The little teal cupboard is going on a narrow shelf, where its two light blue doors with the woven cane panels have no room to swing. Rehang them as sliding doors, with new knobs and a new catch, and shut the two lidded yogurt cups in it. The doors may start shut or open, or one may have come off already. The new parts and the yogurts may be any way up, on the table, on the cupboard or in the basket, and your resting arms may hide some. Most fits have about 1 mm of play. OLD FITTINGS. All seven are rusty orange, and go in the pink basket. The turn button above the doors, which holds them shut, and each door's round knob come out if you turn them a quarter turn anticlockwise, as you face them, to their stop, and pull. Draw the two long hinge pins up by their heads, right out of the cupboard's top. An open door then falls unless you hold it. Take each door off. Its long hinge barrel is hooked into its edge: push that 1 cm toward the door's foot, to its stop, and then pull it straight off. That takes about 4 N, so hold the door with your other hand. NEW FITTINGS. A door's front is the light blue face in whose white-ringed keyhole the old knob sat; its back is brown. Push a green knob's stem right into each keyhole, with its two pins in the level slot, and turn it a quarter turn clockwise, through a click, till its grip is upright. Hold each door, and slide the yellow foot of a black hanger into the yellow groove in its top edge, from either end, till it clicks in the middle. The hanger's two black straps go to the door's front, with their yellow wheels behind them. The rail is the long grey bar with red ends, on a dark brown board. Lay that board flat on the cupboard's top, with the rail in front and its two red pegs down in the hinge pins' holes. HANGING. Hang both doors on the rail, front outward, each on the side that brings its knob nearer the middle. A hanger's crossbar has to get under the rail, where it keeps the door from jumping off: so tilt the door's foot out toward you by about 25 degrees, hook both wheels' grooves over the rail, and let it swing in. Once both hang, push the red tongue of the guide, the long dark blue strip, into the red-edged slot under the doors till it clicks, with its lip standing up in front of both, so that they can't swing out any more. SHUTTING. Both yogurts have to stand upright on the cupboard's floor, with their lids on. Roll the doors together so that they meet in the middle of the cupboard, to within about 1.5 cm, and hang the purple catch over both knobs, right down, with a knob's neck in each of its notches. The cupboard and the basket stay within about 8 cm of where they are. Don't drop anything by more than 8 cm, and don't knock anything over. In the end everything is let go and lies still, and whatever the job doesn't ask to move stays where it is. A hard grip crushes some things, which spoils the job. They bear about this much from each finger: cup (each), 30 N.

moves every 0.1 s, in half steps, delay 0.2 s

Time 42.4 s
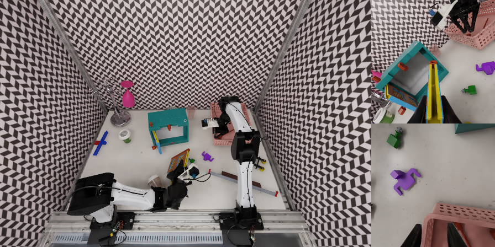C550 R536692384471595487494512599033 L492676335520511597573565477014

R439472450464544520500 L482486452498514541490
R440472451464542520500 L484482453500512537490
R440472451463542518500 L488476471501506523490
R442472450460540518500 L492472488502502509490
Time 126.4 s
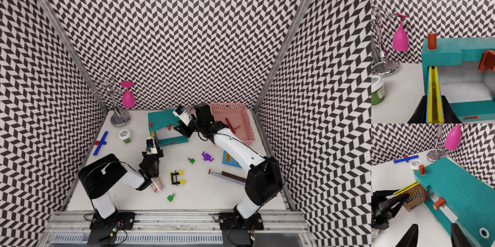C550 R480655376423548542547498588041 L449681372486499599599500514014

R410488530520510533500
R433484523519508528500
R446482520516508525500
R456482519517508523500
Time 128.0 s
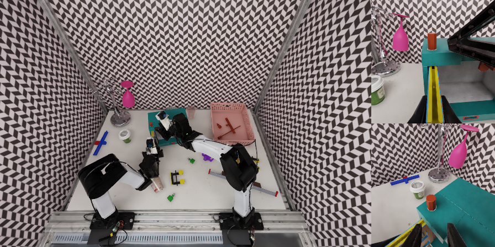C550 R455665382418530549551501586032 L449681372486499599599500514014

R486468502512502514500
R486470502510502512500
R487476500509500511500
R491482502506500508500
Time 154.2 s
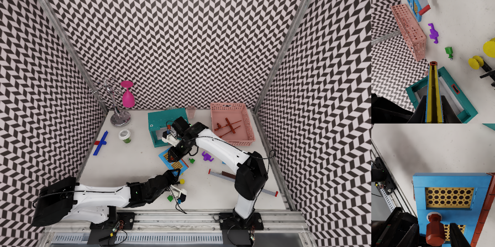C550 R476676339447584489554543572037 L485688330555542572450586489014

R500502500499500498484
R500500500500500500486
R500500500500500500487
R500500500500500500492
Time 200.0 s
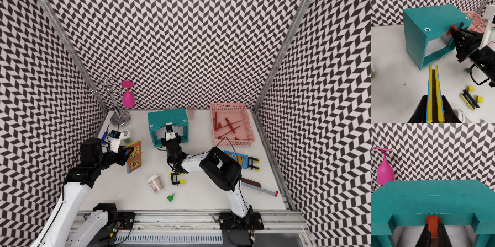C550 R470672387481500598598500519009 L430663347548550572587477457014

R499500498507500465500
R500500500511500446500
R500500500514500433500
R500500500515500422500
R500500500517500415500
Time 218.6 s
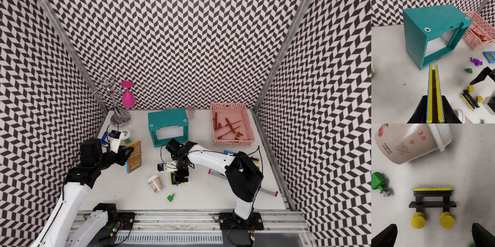C550 R482703331474597496485500599093 L430663347548550572587477457014

R497512500
R493526498503500500500
R490540498
R490546501
R490530506
R491524511
R492520509504500502500
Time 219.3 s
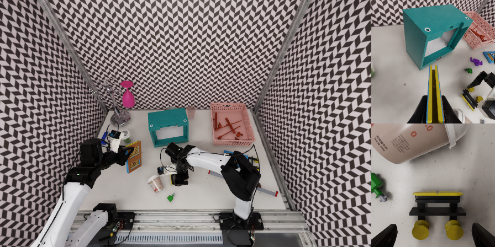C550 R482710329475597495484501599093 L430663347548550572587477457014

R495516507
R498512507
R498504507
R498500507
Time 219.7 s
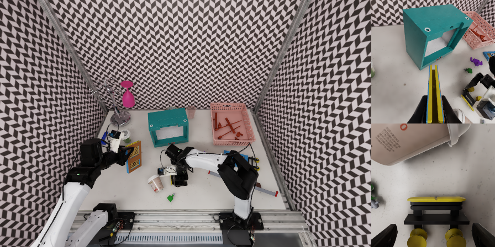C550 R481713330475597496484501599093 L430663347548550572587477457014

R500500506
R498506504
R497512503
R498512501
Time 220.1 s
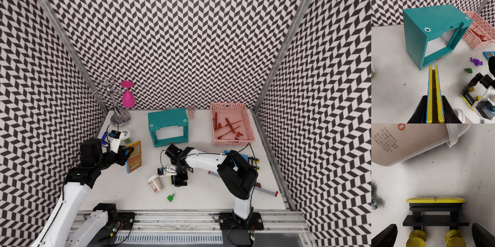C550 R481713330474597496484500599093 L430663347548550572587477457014

R498516501
R497516503
R497512503
R495512504
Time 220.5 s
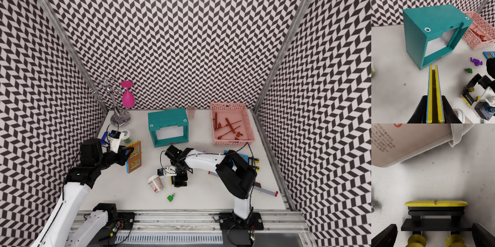C550 R481715330474597496484500599093 L430663347548550572587477457014

R495512504
R498510504
R498506504
R500502503
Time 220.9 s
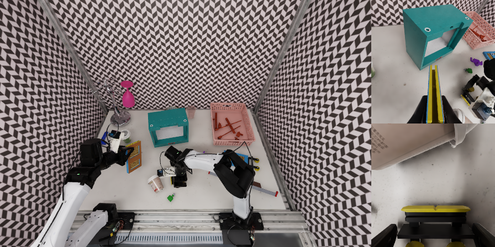C550 R480717330474597496484500599093 L430663347548550572587477457014

hold
hold
R500502503502502499460
R501502502502502499460
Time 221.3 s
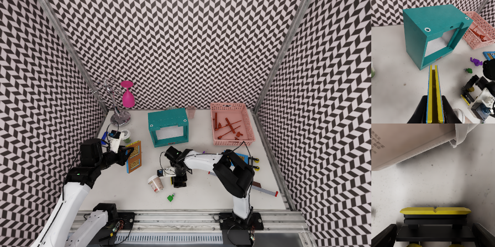C550 R480718330474597496484500599093 L430663347548550572587477457014

R501502502502502499460
R503502503502500499460
R503502503502500499460
hold
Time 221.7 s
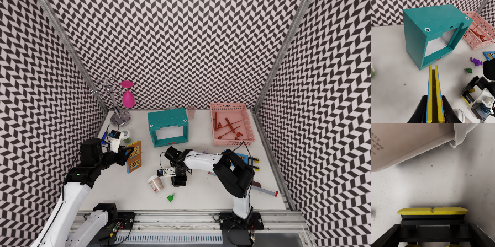C550 R480718330474597496484500599083 L430663347548550572587477457014

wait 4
R506476498502500496490 L502476506497500500490
R510452494499500493490 L506452510494500500490
R517422486505500490490 L511412522
R519394479512498490490 L514386532496496501490
R520396467522494492490 L516398534494494500490
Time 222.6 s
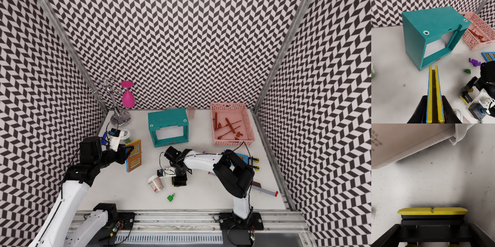C550 R481717330477597497484500599083 L431659349549550571587477456014

R522410461526490491490 L516418534493494501490
R529434457526490488490 L514440532490494501490
R531460468519496489490 L508468525488494502490
R538468470517496486490 L515468530491494502490
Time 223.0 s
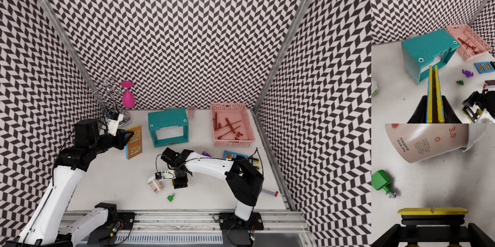C550 R482705325482598506479490597083 L435640355550548572586478455014

R536464472520496486490 L521464534493496501490
R534456466522492486490 L533450545
R528458471519494492490 L523460539
R530456477521494490490 L529472541497498503490
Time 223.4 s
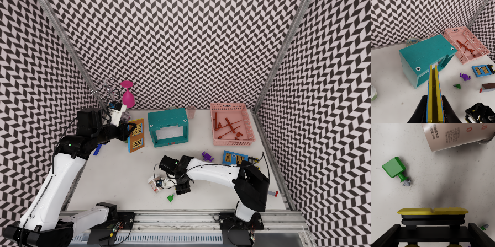C550 R486702319490598514473483595083 L439632360550550571586477455014

R534458481522494489490 L536480545497500503490
R535454476524492488490 L551478556
R531460481518494490490 L537486547497500503490
R534458487521494490490 L540496547498502501490
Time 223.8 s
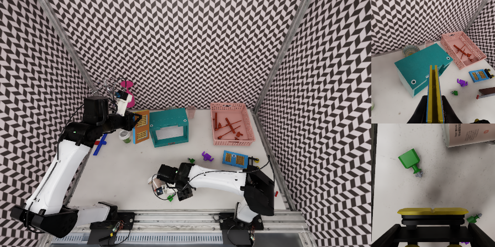C550 R489698314495597524465476591083 L446626367552549570585478452014

R536458490522494489490 L546500548498504501490
R538454486525490486490 L562502555500508500490
R532460491519494492490 L550502546
R536460496519494489490 L550514544501508502490
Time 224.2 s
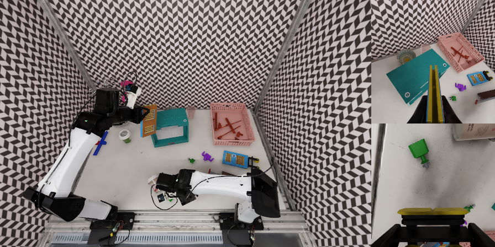C550 R492695311499594533458470586083 L454625374555550567583478449014

R537458500522494489490 L555516543504512502490
R539454496525490486490 L569518547508518501490
R533458498521492490490 L557516538507516499490
R535456504522492489490 L559526529506520500490
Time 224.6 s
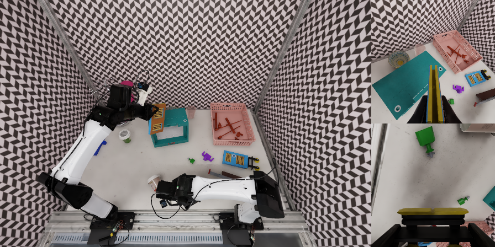C550 R495691309503591542451465580083 L462628380558552563580478445014

R536456509524492488490 L564528522508526501490
R539452509525490486490 L575536520508532501490
R533456508521492490490 L562532518507526499490
R536454514524490488490 L560546509506530500490
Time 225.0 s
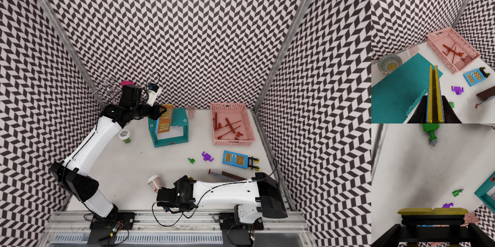C550 R498688308506586551444461573083 L471634384563552558575479437014

R537450518527488485490 L560552499506534500490
R538450520528486484490 L560560493506538500490
R542446527531484481490 L563576481503544500490
R544442536534480479490 L559582468503548500490
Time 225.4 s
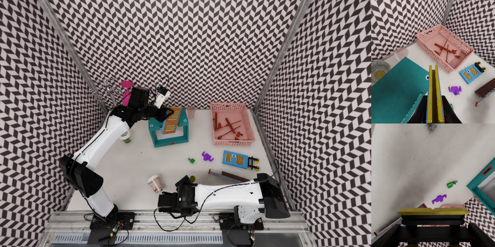C550 R501684309508580560438457566083 L479639384570551550566480427014

R540448534531484481490 L545564469503540500490
R541444541533480477490 L543556458504544499490
R542440549536478474490 L540554448505548496490
R536448543530482480490 L532548454505540496490
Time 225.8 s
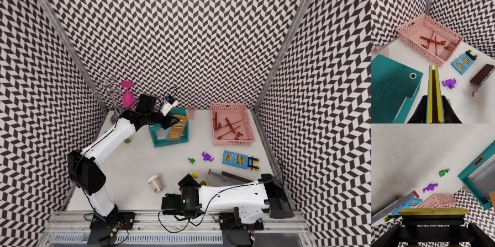C550 R505680313509571570430454555083 L486650380578552535551480416014

R534444550531480478490 L526552441502544496490
R531442561534480479490 L524548432503546495490
R527450553531484481490 L519540439503540495490
R531448558530486482490 L514536427502542493490
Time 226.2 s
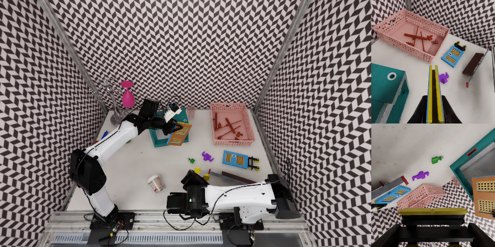C550 R509675318508560580421455542083 L489657373584551521535481408014

R536450561530488485490 L511528417504546489490
R538454557526492488490 L507520423504542489490
R521458537521492490490 L503514414504542489490
R503466519515494495490 L500502413504540486490
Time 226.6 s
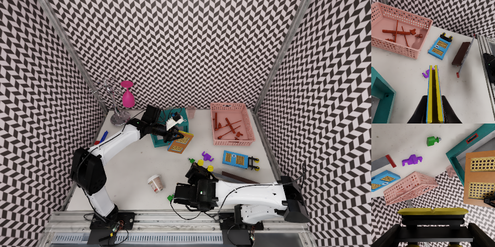C550 R514671327508550586415458532083 L491665364587550505518480404014

R499478511510496497490 L497502410502538487490
R505482509507500496490 L496498427499530490490
R509484508506502498490 L494496434498526491490
R511482507507502499490 L492498441496522493490
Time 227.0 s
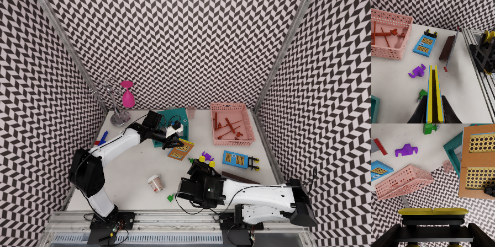C550 R515668329506546589413459527083 L491668355588546493501482402014

R510484505506502500490 L491500440495520494490
R508486503 L492498444494518492490
R505490503 L493498448492516494490
R504494502 L492496454493516495490
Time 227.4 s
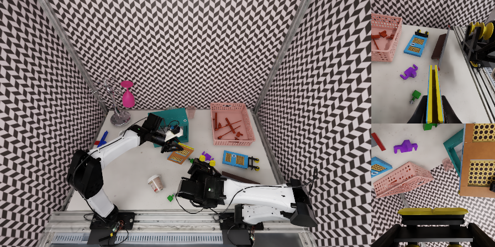C550 R515667330507544590412459526083 L491669350588545486493483402014

R500498500 L494496456493516495490
L494496456493514495490
L492496457492514494490
L493496461492512497490
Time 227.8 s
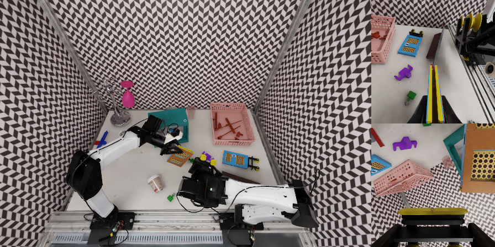C550 R516666330507543590413459526083 L490669346588544482489484402014

L494492468492510497490
L495492473492508497490
L495490473492506497490
L496490474492506497490
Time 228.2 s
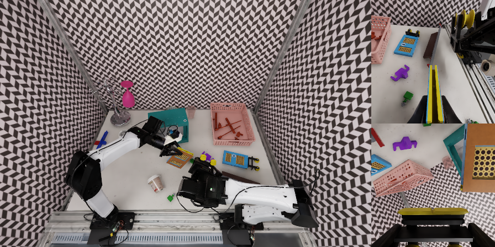C550 R516666330507543590413459526083 L490670344588544480486484402014

L495492475492506497490
L495492478492506497490
L497498484495504497490
L498500491
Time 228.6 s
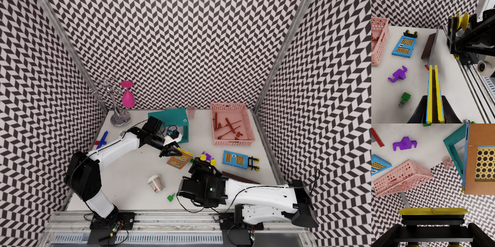C550 R516666330507543590413459526083 L490669343588542478484482403014

hold
hold
hold
hold
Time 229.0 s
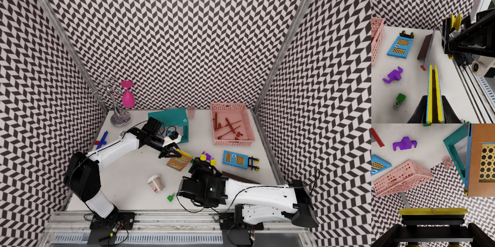C550 R516666330507543590413459526083 L489669341588541476483480404014

R495502510
R490506519500498503490
R489510528
R489516528
R491524523497494497490
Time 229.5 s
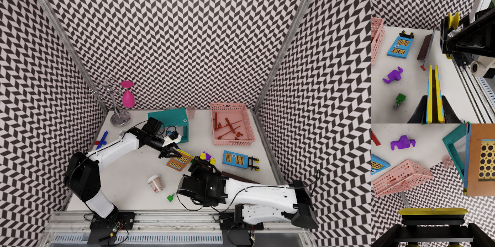C550 R516666332507542590413457526083 L489669341588541476483480404014

R490524513496494495490
R493522511496494495490
R496522511496496498490
R502526514495498497490
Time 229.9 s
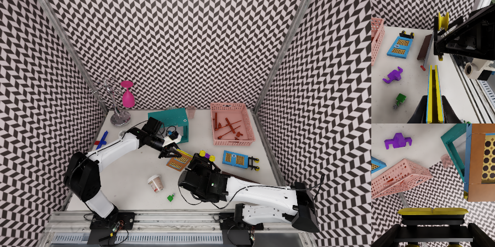C550 R515666336507542591413457526083 L489669341588541476483480404014

R502526514
R500524513495498497490
R498522507
R497520503
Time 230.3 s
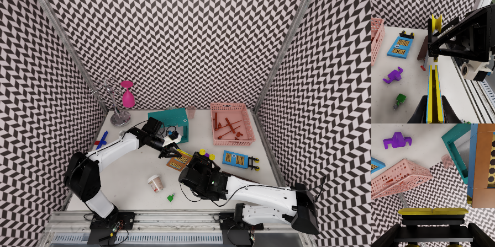C550 R516668338507542590413458527083 L489669341588541476483480404014

R497520500
R499520498
R499520498
R500520500
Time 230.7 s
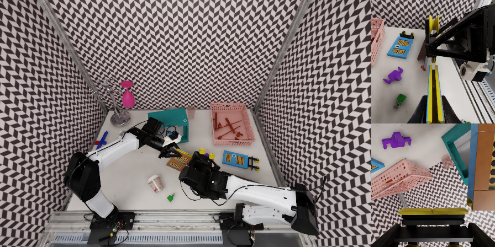C550 R515668339507542590413458527083 L490669341588541476483480403014

R500516500
R498510501
R497504500
hold
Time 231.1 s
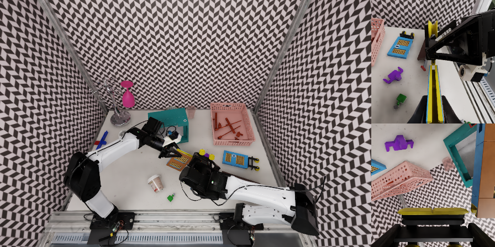C550 R516670338507544590413459526083 L490669341588541476483480403014

hold
hold
R497502500
R494500502
R491496502
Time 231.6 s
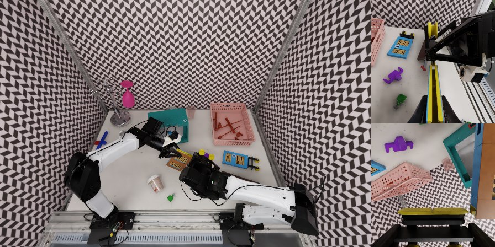C550 R515670339507544590413459526083 L490669341588541476483481403014

R488492502503500500490
R485486505
R483482504
R483478504
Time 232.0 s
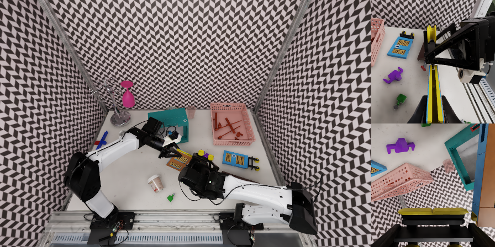C550 R515671339508544589412462527083 L490669341588541476483481403014

R481472506504502505490
R485472505505502506490
R491476505504502505490
R494478502505502506490
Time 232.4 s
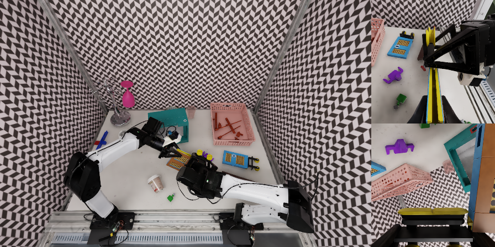C550 R513672339508545589411463527083 L489669341588541476483481403014

R494478502505502506490
R494478502505502506490
R494478502505502506490
R494478502505502506490
R494480502505502506490
R494484502505502506490
